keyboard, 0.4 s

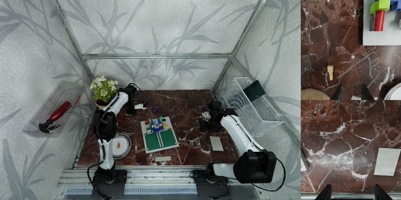R 357 748 370, 0 99 14, 100 0 0, 60. L -131 783 530, 13 99 7, 18 5 -98, 26. Camera 902, 0 77 64, 100 1 0

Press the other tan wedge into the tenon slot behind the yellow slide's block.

L> a38 f33 w65 i2 j6 z4
